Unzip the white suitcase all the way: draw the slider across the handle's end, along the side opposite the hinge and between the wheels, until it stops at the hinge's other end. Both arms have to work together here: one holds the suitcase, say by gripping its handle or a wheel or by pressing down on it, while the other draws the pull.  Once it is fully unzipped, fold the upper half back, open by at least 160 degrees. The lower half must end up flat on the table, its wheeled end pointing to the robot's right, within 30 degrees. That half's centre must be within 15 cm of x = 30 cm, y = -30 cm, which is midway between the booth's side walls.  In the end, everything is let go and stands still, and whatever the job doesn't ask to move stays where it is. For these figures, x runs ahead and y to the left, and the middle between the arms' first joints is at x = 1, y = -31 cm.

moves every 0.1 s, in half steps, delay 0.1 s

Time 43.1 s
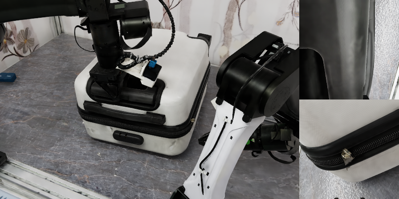C538 R532638383420545539557536574024 L480613396510599501467504406028

R496484493495498508500
R497486495495500508500
R498488497495500508500
R498492497496500505500
R498496497
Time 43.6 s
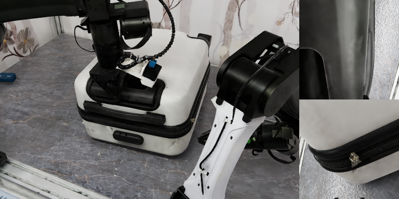C538 R531636382418543538555537575024 L480613396510599501467504406028

hold
hold
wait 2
R499490517502500496500
R496480533506502494500
R493472544508502490500
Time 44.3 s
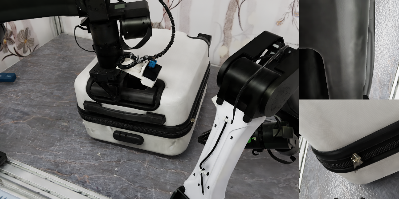C538 R531635382418543538554538575024 L480613396510599501467504406028

R488468549512504488500
R490472546513504490500
R493478539511506491500
R496486533509506495500
R493492527509506495500
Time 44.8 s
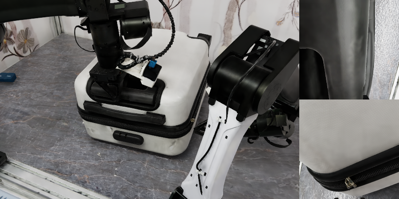C538 R529632387419545537554536576024 L480613396510599501467504406028

R489494525511506496500
R492492521511506496500
R491492517510504497500
R495492515508504498500
R494490513508504498500
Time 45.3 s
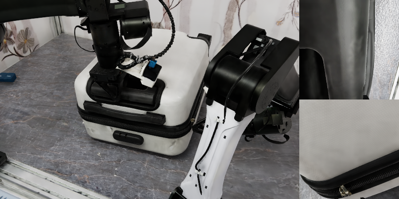C538 R528633389419546538555535575024 L480613396510599501467504406028

R496490512508504498500
R496490512510504497500
R496492509508502498500
R497496507
hold
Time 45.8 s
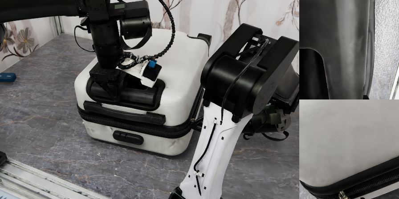C538 R528632391421546540557532576024 L480613396510599501467504406028

hold
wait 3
R502498508
R504498519
R509498530
R513498541
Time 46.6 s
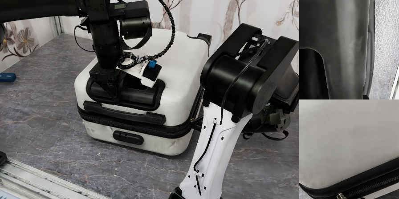C538 R528632391421546541557532576024 L480613396510599501467504406028

R516498551504500502500
R517498552504502507500
R517500552505504509500
R514500538505504509500
R512500535504504507500
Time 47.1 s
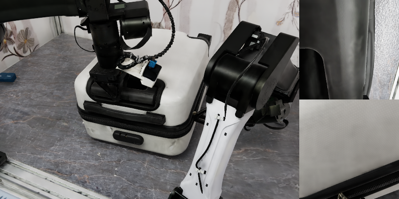C538 R530631398421546540556531577025 L480613396510599501467504406028

R512500535506502506500
R513500537506502506500
R513500537507502508500
R512500535506502506500
R511500533506502506500
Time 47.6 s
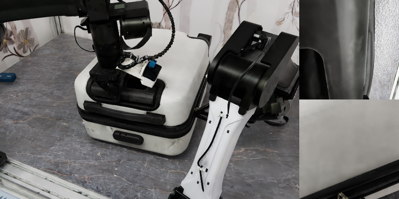C538 R531631402420544541556530577025 L480613396510599501467504406028

R510500532506502506500
R508500525506504506500
R506500522506504506500
R507500519503502505500
R507500519505502504500
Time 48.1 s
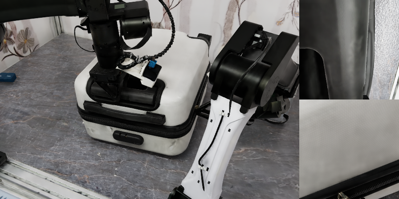C538 R532631404420543541556530577025 L480613396510599501467504406028

R507500519505502504500
R506500517505502504500
R504500514
R502500511
R501500506
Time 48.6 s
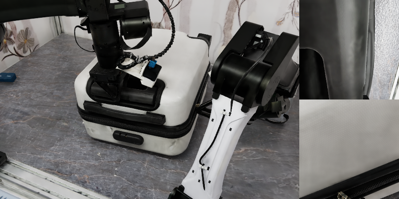C538 R533631405419541543556530577025 L480613396510599501467504406028

hold
hold
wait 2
R503500512503502501500
R508500525504506502500
R515500540505510501500
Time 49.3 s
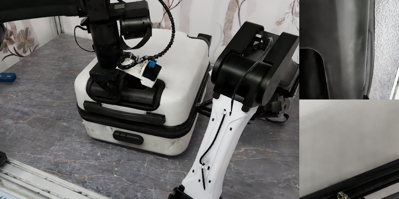C538 R533631407420540544556529577025 L480613396510599501467504406028

R518500550508514502500
R522498559510518501500
R524500567510522501500
R519500551507516500500
R517500548509514499500
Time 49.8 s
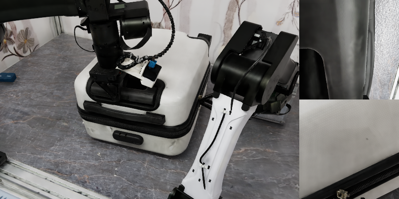C538 R537631416424537553563527573025 L480613396510599501467504406028

R514500543509514499500
R514500543508514498500
R509502530505510497500
R507500526504508495500
R506500522503508493500
